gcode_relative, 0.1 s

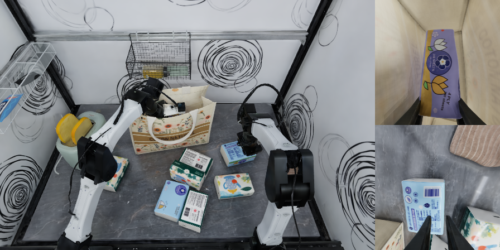R 376 -320 106, 18 -16 -97, -95 -28 -13, 23. L 506 20 163, 34 -40 -85, -94 -12 -32, 48. Camera -127 -51 879, 64 -1 -77, -1 -100 1

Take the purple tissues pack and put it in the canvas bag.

T1 G91 G1 X0.0 Y0.0 Z0.0 A0.0 B0.0 C0.0 S22.6
T2 G91 G1 X1.8 Y-3.5 Z-3.3 A0.2 B-0.2 C0.4 S42.1
